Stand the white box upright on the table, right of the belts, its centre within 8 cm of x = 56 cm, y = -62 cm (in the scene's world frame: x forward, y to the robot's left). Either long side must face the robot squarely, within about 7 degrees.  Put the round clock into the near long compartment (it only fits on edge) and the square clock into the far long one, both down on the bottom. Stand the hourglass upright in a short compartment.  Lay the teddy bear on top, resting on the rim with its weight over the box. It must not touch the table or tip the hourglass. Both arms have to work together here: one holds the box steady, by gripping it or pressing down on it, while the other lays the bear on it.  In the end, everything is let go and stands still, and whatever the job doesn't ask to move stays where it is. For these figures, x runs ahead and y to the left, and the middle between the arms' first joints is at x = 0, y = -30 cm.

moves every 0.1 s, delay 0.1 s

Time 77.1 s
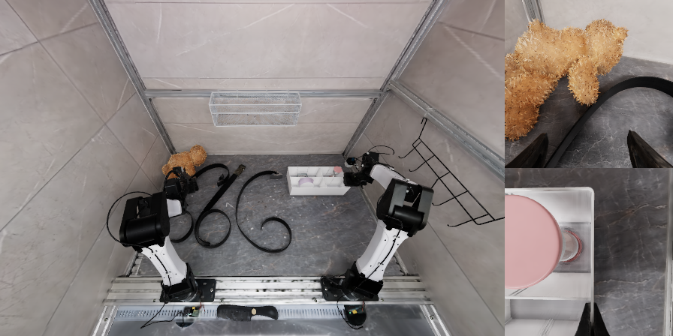C550 R631686384496592539600503502002 L415680382490542590598490516075

L496502521501505495500
L495501518501504495500
L496502514501503496500
L497504511500503496500
L498506509499503496500
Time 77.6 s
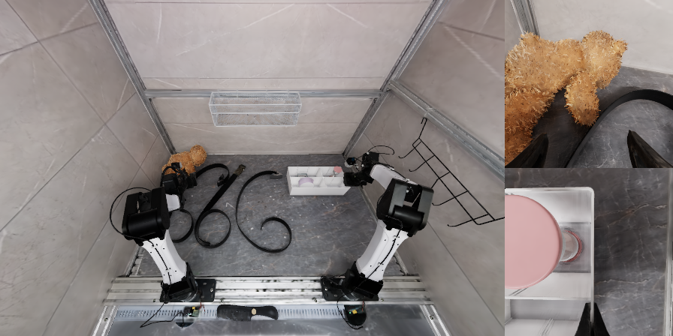C550 R631686384496592539600503502002 L413679389495539592598486512075

L497504510499502496500
L496504510500502497500
L497505509500502497500
L498506506499502497500
L499505503499501497500
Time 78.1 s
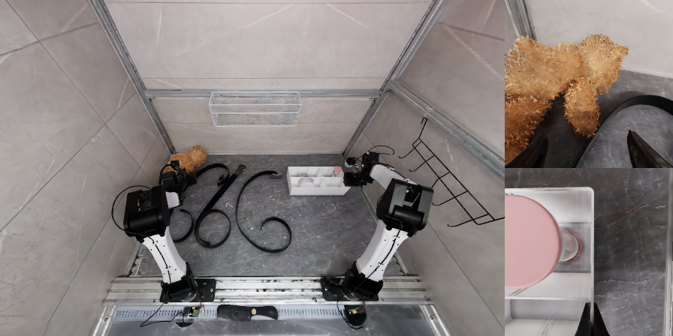C550 R631686384496592539600503502002 L412679393497538592598484510075

L499504502
L499504502
L499504502
L499504502
L499504501
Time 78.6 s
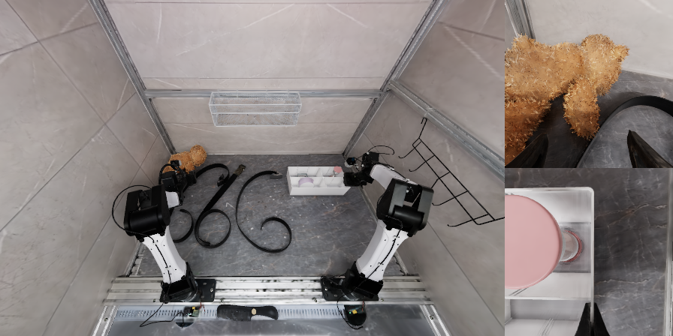C550 R631686384496592539600503502002 L412679393498538592598483509075

L499504500
L500503500
hold
hold
hold
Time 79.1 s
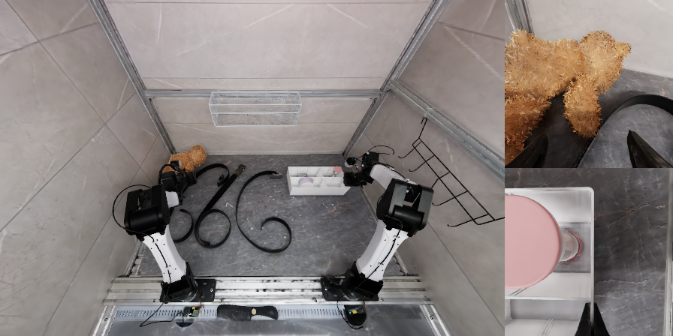C550 R631686384496592539600503502002 L412680393499539592598481509075

hold
L501506509499500500500
L502512519498501500500
L503518525497501500500
L504521524496501500500
L506516515496501500500
L506513513497500500500
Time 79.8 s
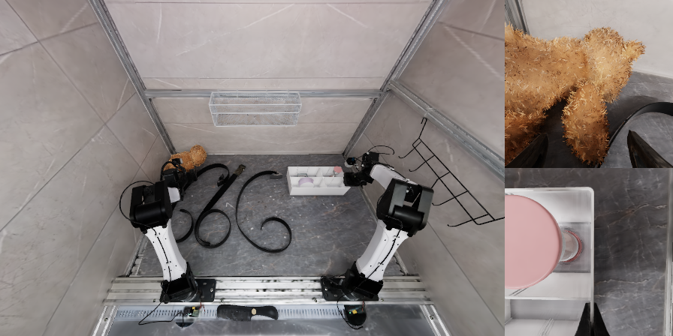C550 R631686384496592539600503502002 L411685401500541591598481508075

L504511512497500501500
L503511514
L504510509
L505509507
L504508506497499501500
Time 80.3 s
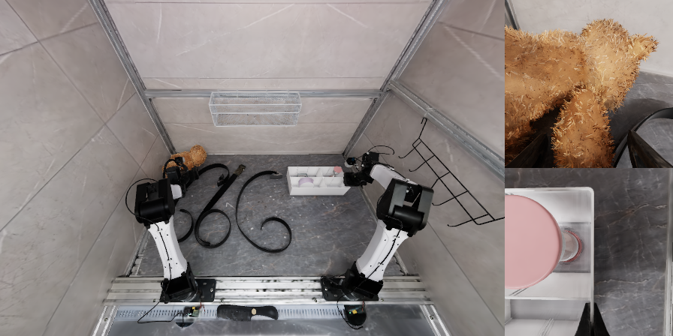C550 R631686384496592539600503502002 L411688406501543590598481508075

L504507508
L504507508
L504509507497500501500
L504510507
L504508505
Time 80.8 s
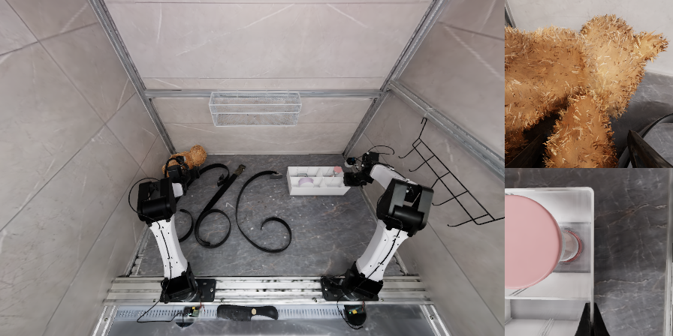C550 R631686384496592539600503502002 L411690409501544590598481508075

L504506502
L505504500
L504503500
L504503501
L504503501
L504502501
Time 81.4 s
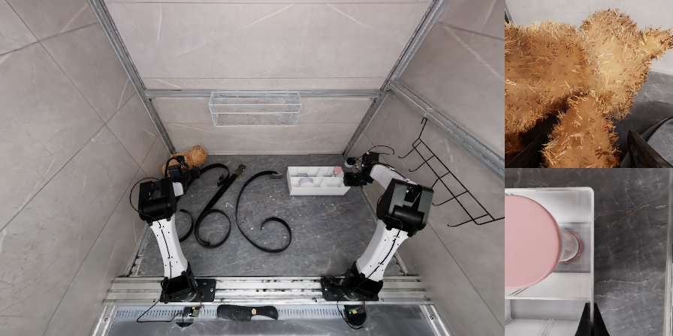C550 R631686384496592539600503501002 L411691409501545589598481508075

L502502500
hold
hold
hold
L499501500500500500460
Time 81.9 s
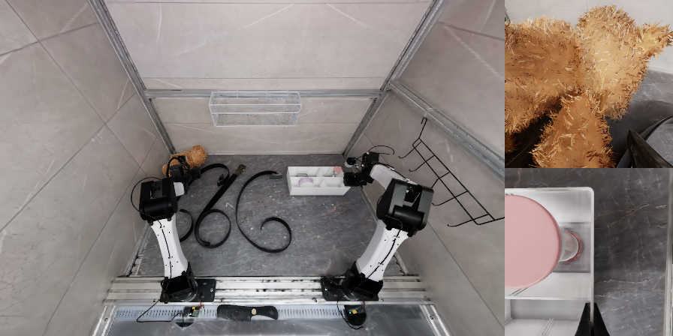C550 R631686384496592539600503501002 L412691410501546589598481509075

L499500500500500500460
L499501500500500500460
L499501499500500500460
L499501499500500500460
L499501499500500500460
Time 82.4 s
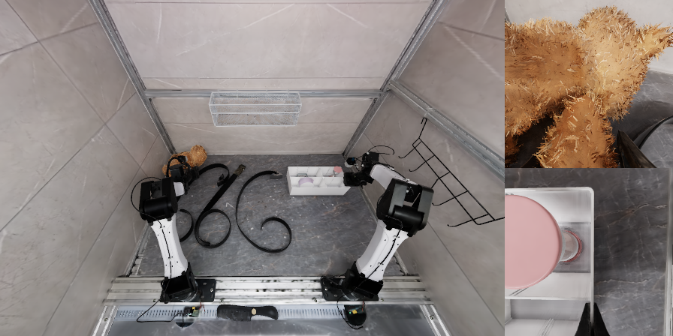C550 R631686384496592539600503501002 L412691410501545589598481508055

L501482498
L502463497
L506447491
L508433486
L514424479504500501490
L520422473506500502490
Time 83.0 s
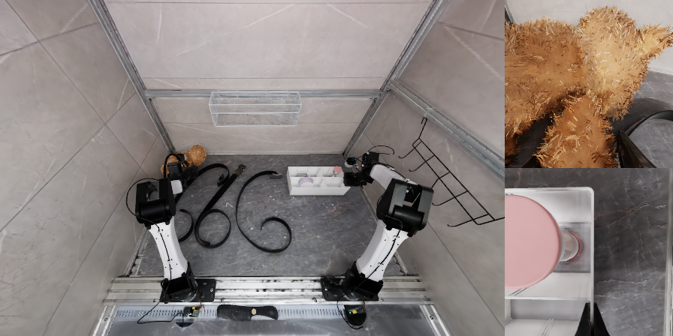C550 R631686384496592539600503501002 L413684406501550586598481510054

L524427468506501501490
L525432467506501501490
L516448478505500500490
L509462488505499500490
L503474496505499500490
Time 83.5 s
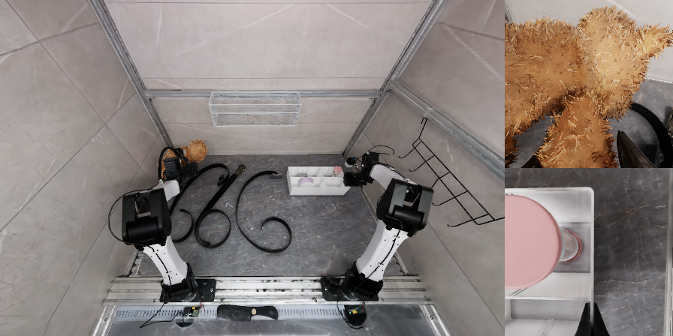C550 R631686384496592539600503501002 L421666396502549587598482508054

L502481497504499500490
L502478498506499500490
L502477499506500500490
L503476500507500500490
L502476502507500501490
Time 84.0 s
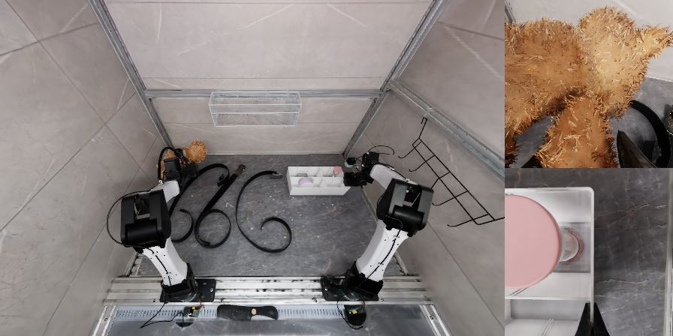C550 R631686384496592539600503501002 L421665394501550586598481510054

L502483503505500501490
L501492502503500500490
hold
L499502501
L499502501
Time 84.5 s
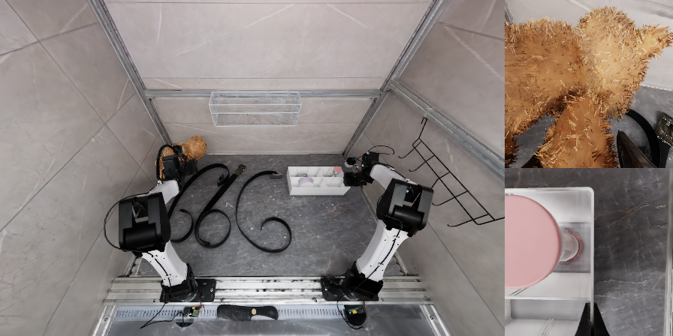C550 R630686384496592539600503501002 L422660395501546589598481509054

L499503500
L499503500
L499503500
L499503500
L499503500
L499503500
L499503500
L499503500
L500503500
L500503500
L500503500
L499503500
L505503503500501500490
L518502510500503500490
L538501520500507500490
L566498531500511500490
L592491539501515500490
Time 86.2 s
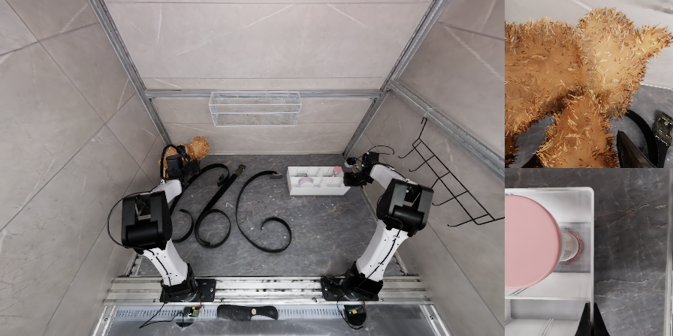C550 R630686384496592539600503501002 L427662398504546589598482506054

L613489538501518500490
L629493531501519500490
L643499519499519500490
L654505504498520500490
L604505498497512500490
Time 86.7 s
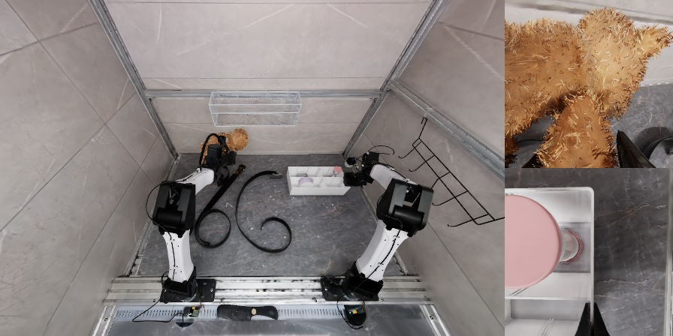C550 R630686384496592539600503501002 L480658411530542585595482476054

L606505487498512501490
L612505477498512501490
L634505464499515501490
L605506465499513501490
L605509450498514501490
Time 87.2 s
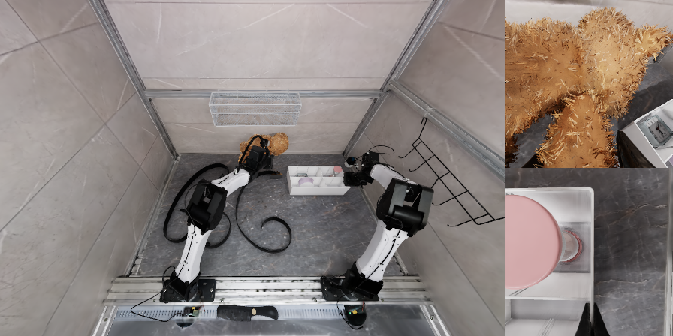C550 R630686384496592539600503501002 L532660403550542576587482453053

L594509447498511501490
L591507448499509500490
L587507441499510501490
L572508443499510501490
L543506462499505501490
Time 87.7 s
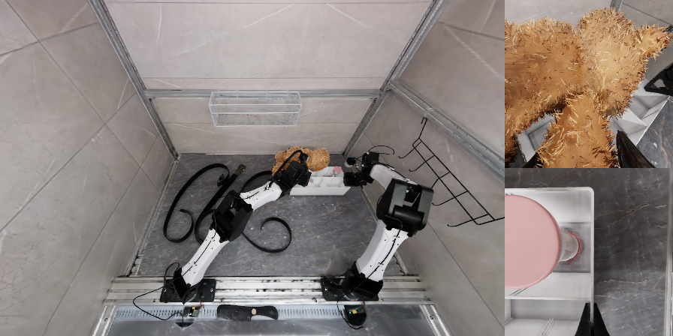C550 R630686384496592539600503501002 L574663379565541564574482436053

L515504487
L496501508499496502490
L492499514500495501490
L493498511500496501490
L496500507500497501490
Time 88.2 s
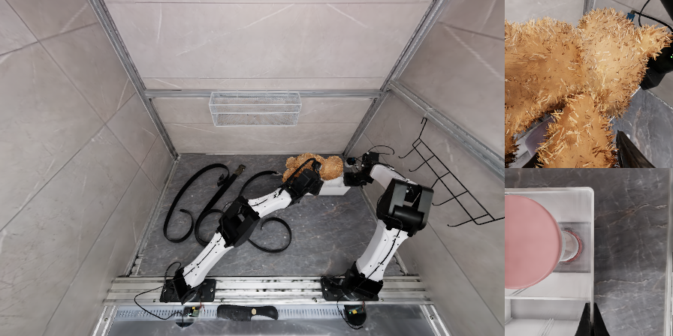C550 R630686384496592539600503501002 L582664371568542560571481433053

L498500505
L498500504
L498501503
L498502502
L499502502
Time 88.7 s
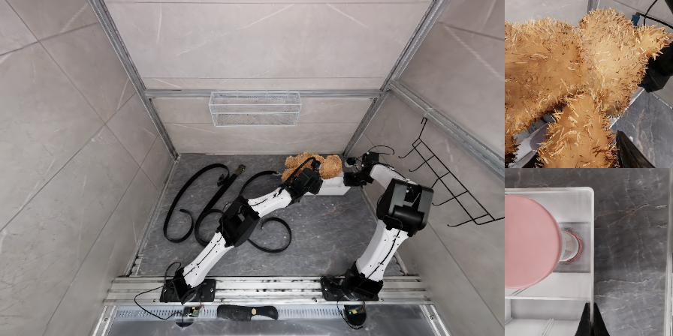C550 R630686384496592539600503501002 L582664372566542562573482434053

hold
hold
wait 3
L500506500
L500512500
L500517500
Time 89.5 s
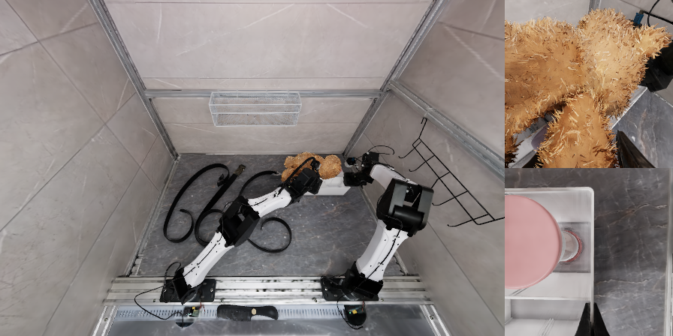C550 R630686384496592539600503501002 L581664373566543562573482434053

L500517499
L499518499
L499517499
L499516499
L499516499
